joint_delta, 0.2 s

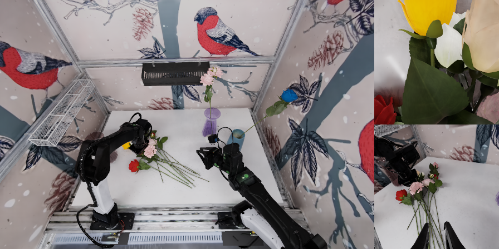R joints 25 45 33 -8 -19 8, 251 -124 229, 65 68 -33, 63 -73 -26, 23. L joints -17 111 80 -55 -11 -75, 365 226 50, 12 18 -98, 85 -52 1, 23. Camera -120 -74 871, 64 1 -77, -1 -100 -2

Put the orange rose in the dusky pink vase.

R500500500500500500501 L499503499497504499499
